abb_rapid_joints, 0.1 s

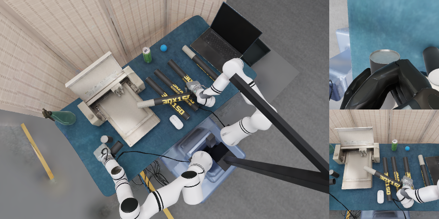R joints 87 -76 13 -111 54 71 -31, 339 -140 108, -8 61 -78, 80 -43 -42, 48, tips -27 92 121, -37 132 138, -36 83 85, -46 84 66, -63 80 59. L joints -32 -41 -19 -94 -11 12 72, 363 473 159, -28 -22 -93, 94 14 -31, 47, tips 7 91 121, 21 130 144, 23 80 81, 36 84 68, 53 80 60. Camera 188 199 1258, 15 -13 -98, -65 -76 0
T_ROB_R: MoveAbsJ [87.4,-76.3,13.1,-111.0,53.8,71.1,-30.9], vmax, fine, tool0;
T_ROB_R: g_MoveTo 47.9;
T_ROB_R: Set_thumb [-26.8,92.1,121.1];
T_ROB_R: Set_index [-37.4,132.1,138.5];
T_ROB_R: Set_middle [-36.4,83.4,84.7];
T_ROB_R: Set_ring [-46.3,84.3,66.0];
T_ROB_R: Set_little [-63.0,80.1,58.7];
T_ROB_L: MoveAbsJ [-31.8,-40.9,-19.2,-94.0,-10.9,11.5,72.3], vmax, fine, tool0;
T_ROB_L: g_MoveTo 46.9;
T_ROB_L: Set_thumb [7.0,90.8,121.1];
T_ROB_L: Set_index [21.2,130.2,143.7];
T_ROB_L: Set_middle [22.7,80.0,81.0];
T_ROB_L: Set_ring [35.7,83.7,67.6];
T_ROB_L: Set_little [52.9,80.2,60.4];

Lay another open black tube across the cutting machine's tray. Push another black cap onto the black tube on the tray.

T_ROB_R: MoveAbsJ [88.2,-76.6,14.0,-108.2,55.4,67.9,-35.5], vmax, fine, tool0;
T_ROB_R: g_MoveTo 23.9;
T_ROB_R: Set_thumb [-26.8,92.0,121.2];
T_ROB_R: Set_index [-37.4,131.9,138.4];
T_ROB_R: Set_middle [-36.3,83.4,84.6];
T_ROB_L: MoveAbsJ [-27.7,-44.2,-22.6,-88.2,-7.5,7.2,73.3], vmax, fine, tool0;
T_ROB_L: g_MoveTo 23.5;
T_ROB_L: Set_thumb [7.0,90.7,121.3];
T_ROB_L: Set_index [21.2,129.9,143.7];
